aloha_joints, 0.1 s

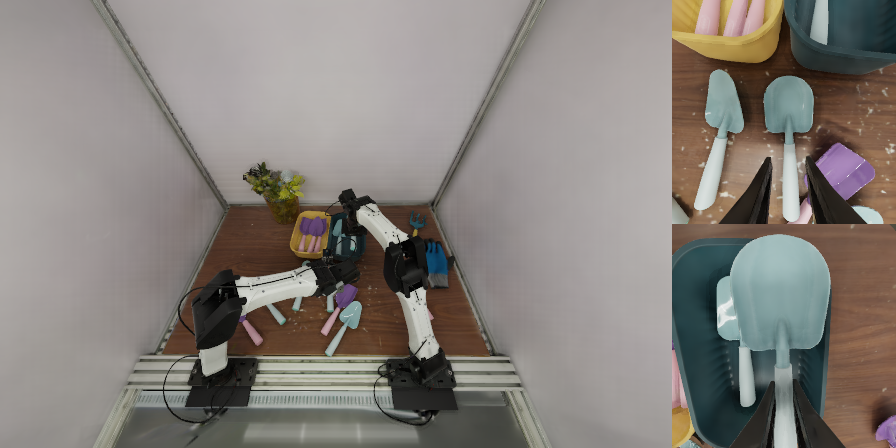R joints 23 133 122 -64 9 27, 483 -122 94, 28 -3 -96, -8 -100 1, 20. L joints -60 114 83 -47 -25 -60, 275 -17 72, 46 5 -88, 6 -100 -2, 35. Camera -49 -60 800, 64 2 -77, 1 -100 -2
[-1.046, 1.984, 1.456, -0.819, -0.443, -1.047, 0.38, 0.407, 2.317, 2.131, -1.125, 0.151, 0.463, 0.21]

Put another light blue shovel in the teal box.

[-1.055, 2.019, 1.418, -0.750, -0.444, -1.055, 0.39, 0.408, 2.347, 1.978, -0.935, 0.150, 0.464, 0.00]
